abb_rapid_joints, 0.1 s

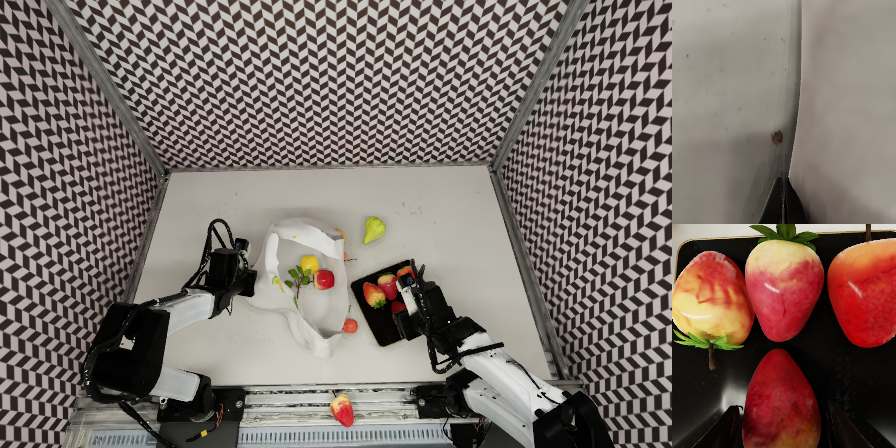R joints 26 52 17 -21 -2 3, 204 -199 44, 48 26 -84, 40 -92 -5, 57. L joints -13 86 30 6 -2 -1, 331 233 29, 61 -12 -78, -20 -98 0, 2. Camera -111 -29 978, 54 1 -84, -1 -100 -2
T_ROB_R: MoveAbsJ [25.8,52.3,17.4,-20.9,-1.7,3.2], vmax, fine, tool0;
T_ROB_R: g_MoveTo 57.2;
T_ROB_L: MoveAbsJ [-13.0,86.2,29.5,5.7,-1.6,-1.1], vmax, fine, tool0;
T_ROB_L: g_MoveTo 2.1;

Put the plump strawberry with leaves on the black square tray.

T_ROB_R: MoveAbsJ [26.3,45.9,25.1,-36.0,-1.6,2.4], vmax, fine, tool0;
T_ROB_R: g_MoveTo 56.4;
T_ROB_L: g_MoveTo 0.0;
